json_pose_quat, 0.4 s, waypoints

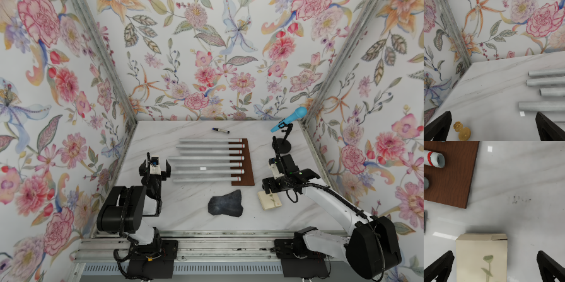R 250 -232 90, 36 7 -93, 21 -98 1, 95. L 358 335 124, 98 16 -12, 13 -97 -21, 95. Camera -133 63 887, 63 0 -77, -1 -100 0
{"right": {"position": [0.250, -0.232, 0.090], "rotation": [0.016, -0.977, -0.104, -0.185], "gripper": 0.095}, "left": {"position": [0.358, 0.335, 0.124], "rotation": [0.125, -0.747, 0.019, -0.653], "gripper": 0.095}}

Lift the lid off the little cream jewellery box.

{"right": {"position": [0.214, -0.223, 0.071], "rotation": [0.010, -0.989, -0.110, -0.100]}}
